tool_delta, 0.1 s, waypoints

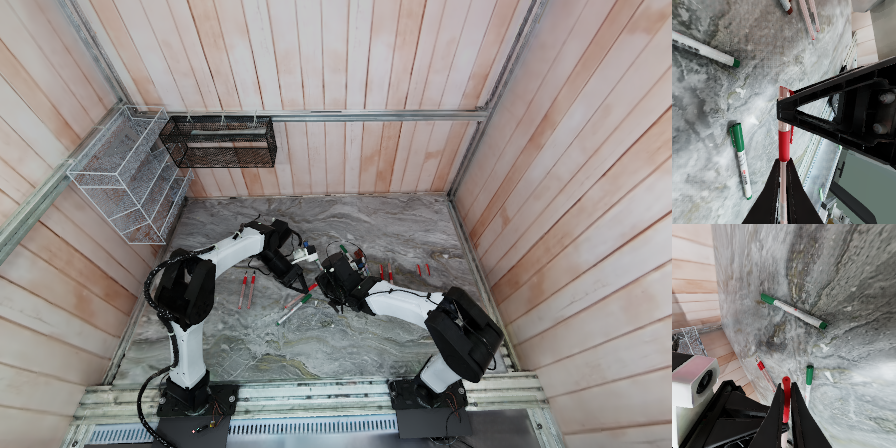R -46 801 418, -49 71 51, 46 70 -54, 9. L -98 799 388, 62 69 -38, 48 -71 -52, 8. Camera 889, 0 78 63, 100 0 0

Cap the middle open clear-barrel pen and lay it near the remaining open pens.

R501501500499495498491 L503500499501502503492
